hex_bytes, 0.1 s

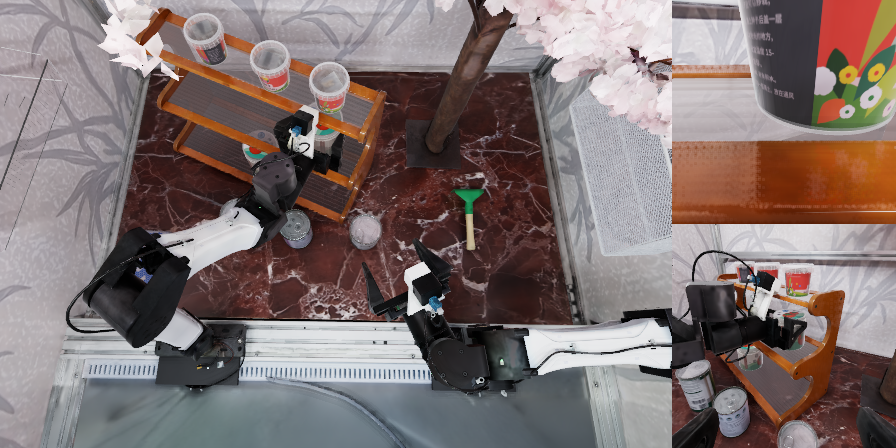R 92 577 118, -41 6 91, 91 -1 41, 92. L -31 630 408, 42 5 91, 91 0 -42, 93. Camera 855, 0 96 29, 100 0 0

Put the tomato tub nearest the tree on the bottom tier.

800800800800800800013800800800800800800010
